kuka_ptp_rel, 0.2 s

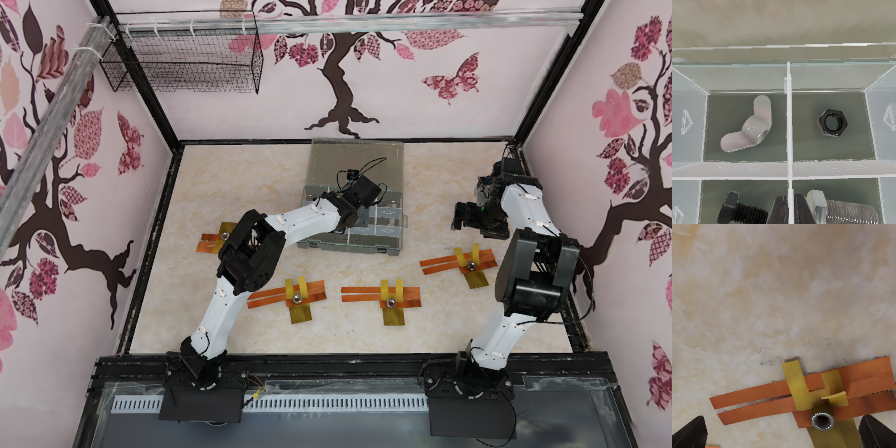R joints -10 104 79 -57 -10 -2, 364 -342 105, 18 15 -97, -13 -98 -18, 85. L joints -43 131 101 -31 -22 -33, 444 -28 58, 59 -3 -80, -7 -100 -1, 2. Camera -180 -25 995, 53 3 -85, 3 -100 -2

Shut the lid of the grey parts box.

R: PTP_REL {A1 0.95, A2 6.82, A3 4.82, A4 8.19, A5 -9.92, A6 7.06}
R: GRIP(85.8)
L: GRIP(0.0)
